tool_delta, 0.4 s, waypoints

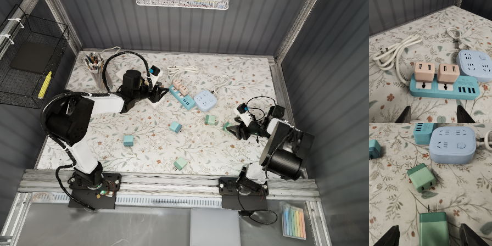R 238 835 445, -67 57 47, 63 11 77, 66. L -82 776 603, 69 43 58, 66 -8 -74, 49. Camera 900, 2 88 47, 100 -2 0

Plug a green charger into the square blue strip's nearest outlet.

R493497497492503491499 L513501497498506504498
